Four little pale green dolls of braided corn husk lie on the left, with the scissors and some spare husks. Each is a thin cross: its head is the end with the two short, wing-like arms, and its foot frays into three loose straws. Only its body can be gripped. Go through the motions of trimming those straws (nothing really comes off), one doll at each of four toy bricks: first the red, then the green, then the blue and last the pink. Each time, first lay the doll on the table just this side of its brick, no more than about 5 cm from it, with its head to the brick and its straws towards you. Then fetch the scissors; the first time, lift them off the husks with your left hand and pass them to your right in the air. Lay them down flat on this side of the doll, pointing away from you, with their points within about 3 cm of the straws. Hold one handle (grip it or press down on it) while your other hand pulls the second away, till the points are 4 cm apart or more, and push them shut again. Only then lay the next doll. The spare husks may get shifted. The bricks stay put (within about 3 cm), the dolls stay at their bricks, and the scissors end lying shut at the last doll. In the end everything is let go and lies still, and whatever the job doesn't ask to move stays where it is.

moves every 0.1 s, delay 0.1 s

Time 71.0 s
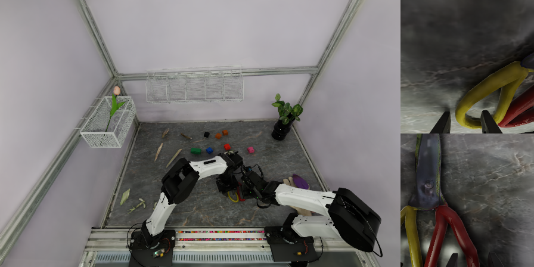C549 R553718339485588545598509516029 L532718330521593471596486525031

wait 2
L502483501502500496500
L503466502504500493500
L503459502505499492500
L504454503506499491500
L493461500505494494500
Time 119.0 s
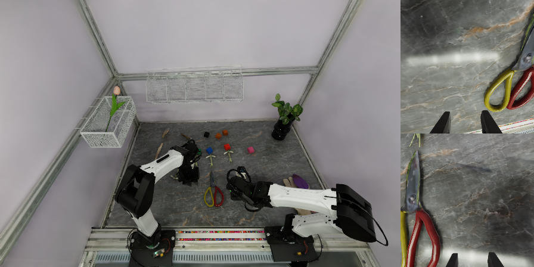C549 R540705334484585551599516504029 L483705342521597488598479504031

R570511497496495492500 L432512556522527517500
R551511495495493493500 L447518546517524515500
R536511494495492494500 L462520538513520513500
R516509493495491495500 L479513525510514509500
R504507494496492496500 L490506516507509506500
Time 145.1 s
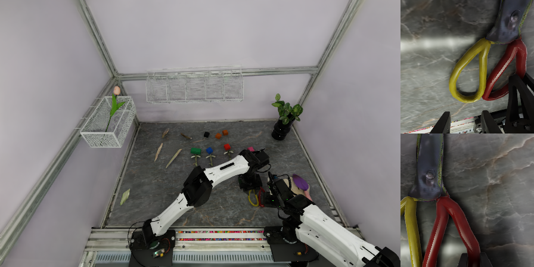C549 R579719328495589545600509495012 L558708328523593472597477504032

R497496506503498501490 L496513497497498504500
R497496505503498501490 L496513498497498504500
R497496505503498501490 L496513497497498504500
R497496505 L497512498498499503500
R497496504 L498507498
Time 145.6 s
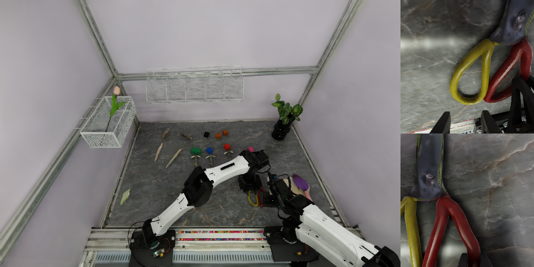C549 R579719329494589546600508496012 L558710327522593471598479506032

R498496504 L498503499
R498497503 L499501499
R499498503
R499498502
L501498501
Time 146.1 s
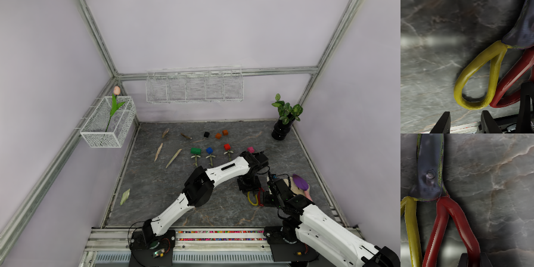C549 R578719329494588547600509497012 L557712327520593470598481506032

L501498500
L501498500
L501498500
L501498500
L501498500
L501498500
R500499500500501500514 L500503500500500501500
R500499500500501500512 L499508499499500502500
R500500500500501500510 L498513499
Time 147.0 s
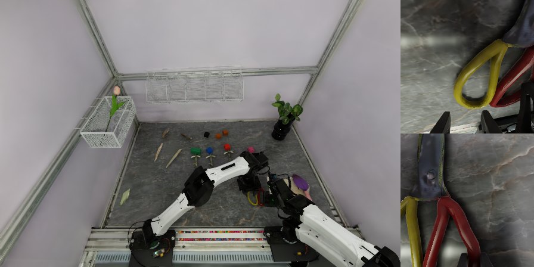C549 R578718330493588547600509497018 L557712327520593470598481506032

L498518499499501503500
L498520499498501503500
R501501499 L499519499499501503500
R501501499 L500515500
L500511500
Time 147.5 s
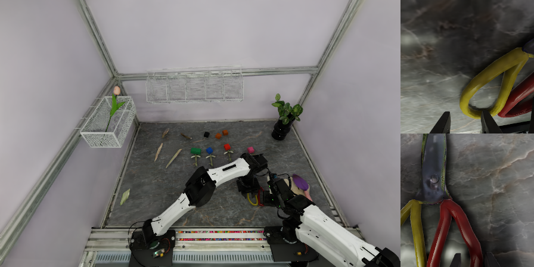C549 R578718330493587548599510496024 L556716326517593468599485507032

L500508501
L499508501
L500506501
L500506501
L500506500
L500506501
L500506500
L499505501
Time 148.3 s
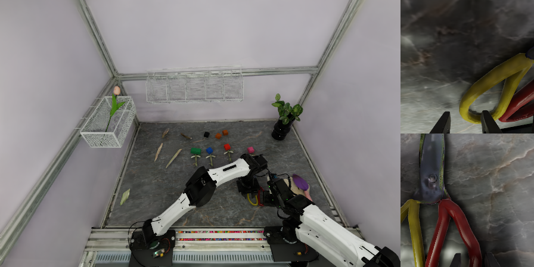C549 R578718330494587548599509496024 L556717326517593468599485507032

L500502501
L500500501
hold
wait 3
R500500500500499500476 L501499501500500500469
R500500500500499500476 L501499501500500500469
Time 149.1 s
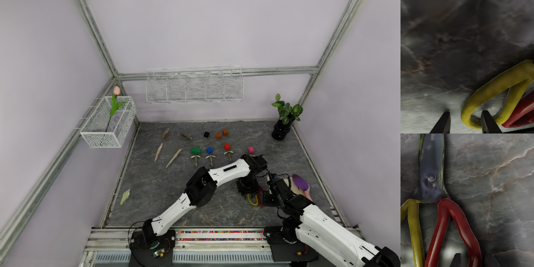C549 R578718330494588548599509496018 L556719326516593468599485506022

R500500500500499500489 L501499500500500500489
R499500500500499500489 L500499500500499500492
R499500500500499500489 L500499500500499500492
L500499500500499500492
R502500502500496500490
R505499503500492500490
R509498507500483500490
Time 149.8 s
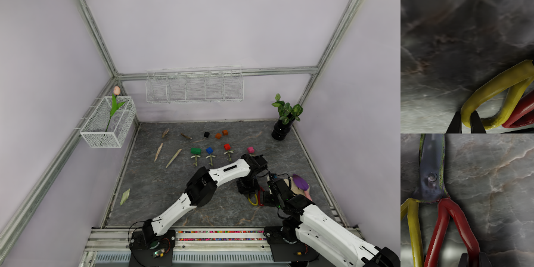C549 R579718330494588548600509498012 L556719327516594468599485506010

R512498509500476500490
R512499511500471501490
R511500513501468501490 L497499498
R509500515501467501490 L496499497
R508500517502466500490 L496499497
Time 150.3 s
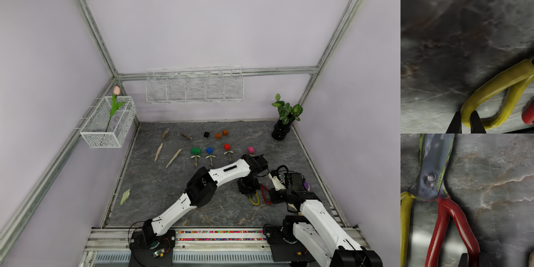C549 R585718334480589542596510525012 L557719327518594470598483506010

R506500515503471500490 L496499497
R505499513504476499490 L497499498
R502500506504485499490 L498499499
R501500502504491499490 L499499498
R500500500503495499490 L499499498
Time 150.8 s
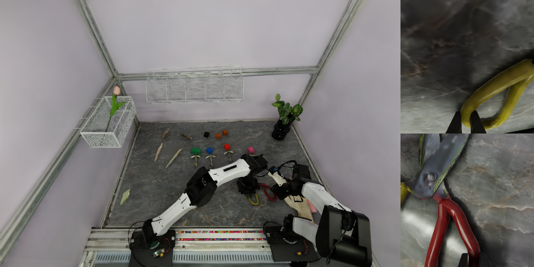C549 R588718338469589534586510551012 L556719327517594469599485507010

R499500500502497500490
hold
hold
R498500498501502501490
R497499497501504501490
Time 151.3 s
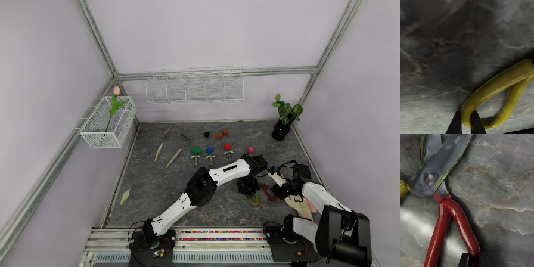C549 R588718338469589534584509554011 L556719327516594469599485506010

R494498493501510501490
R492497491500516501490
R490497490500520502490
R489498489499523503490
R488499489499525504490 L500501502
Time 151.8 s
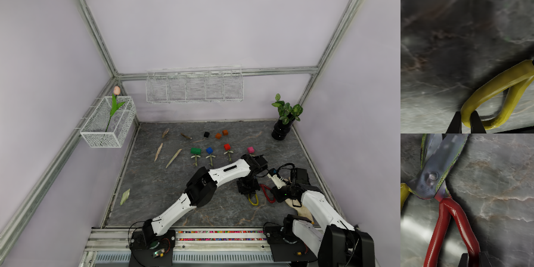C549 R586717335475588540590506543011 L556718326516593468599485506010

R488500490499527504490 L501502502
R487500491499528504490 L502502503
R488500492499529504490 L503501503
R488499494500529504490 L504501504
R490499496501530504490 L505501504
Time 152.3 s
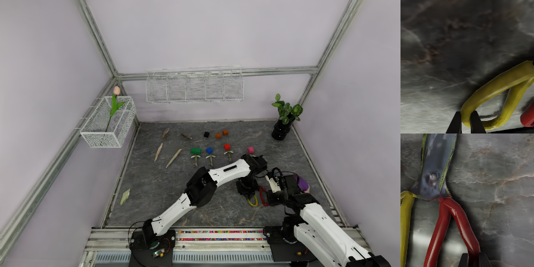C549 R580717331487589544598505519011 L555718325514593466599487507010

R493499498501526504490 L505501504
R495498500502523505490 L505501504502501498492
R498498503503517505490 L505501504502501498492
R499500504502514505490 L504501503
R500500504502511505519 L504500503501501498523
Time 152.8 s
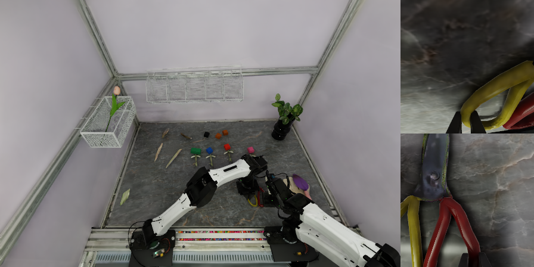C549 R577717329495589546600505502011 L555718325514593467599487506010

R499500504502510505519 L503500502500501499523
R499500504502509504516 L502500500500500499517
R500501502501506503500 L499501498
R501501501500505501500 L496503496498500502500
R501502500500504501500 L495503496498500502500
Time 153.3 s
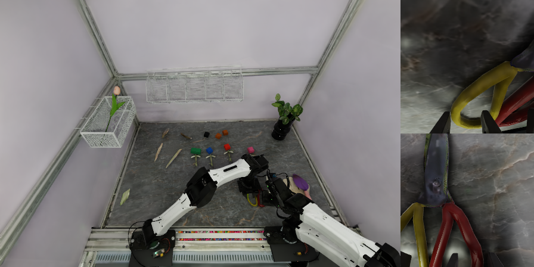C549 R577717330494588548599509496029 L557718327518594470598483506032

R503503500500500500500 L495503496498500502500
R505504501500496500500 L496503496498500502500
R505504501500495499500 L497501497
R503504500500495499500 L498500498
R499502499500495499500 L498500498
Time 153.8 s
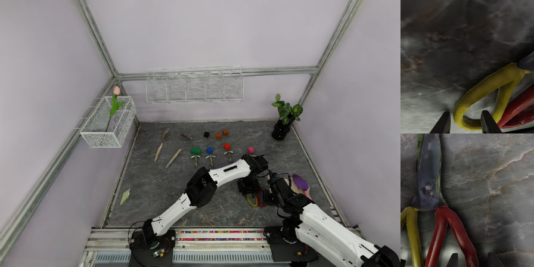C549 R578717331494588548599510494029 L557718327517594469599484506032

R500503498500496499500
R500502498
R501503498
R500502498
R500502499
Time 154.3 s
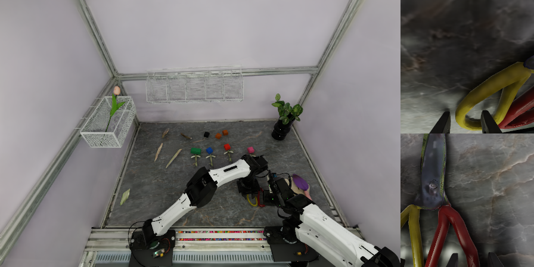C549 R578718331493587548600510498029 L556719326516594469599485506032

hold
hold
hold
R500485501503501501500 L502481501501500497500
R500471503507501503500 L504463502503500493500
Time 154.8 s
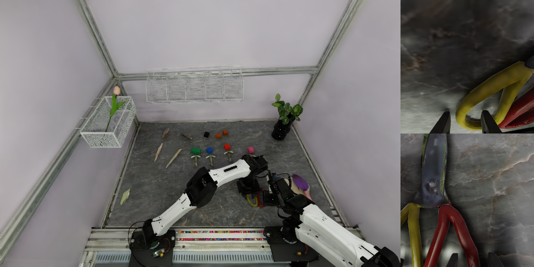C549 R578718330493587548600509499029 L556719326516593468599485506032

R500466503508501503500 L505456502503500492500
R500465505508501502500 L507450503504500490500
R514475502501501499509 L498453505509500493500
R529481500497501497509 L491459507514499496500
R551476503495501497507 L473462511526498501509
